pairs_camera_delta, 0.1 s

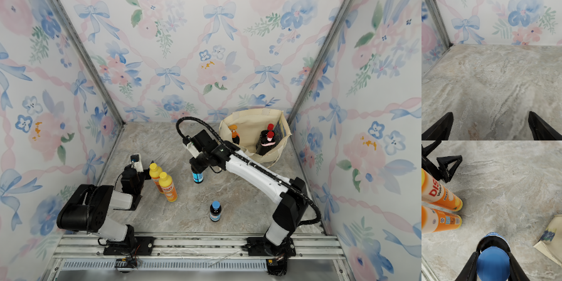R -65 95 776, -43 22 87, 67 -57 48, 30. L -355 122 924, -10 -56 82, 100 -6 8, 92. Camera 889, 1 -63 -78

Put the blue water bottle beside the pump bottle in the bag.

R: position x=-3 y=-15 z=-16 rotation rx=+2.4 ry=-2.5 rz=+1.4 grip=-30 | L: position x=+0 y=+0 z=+0
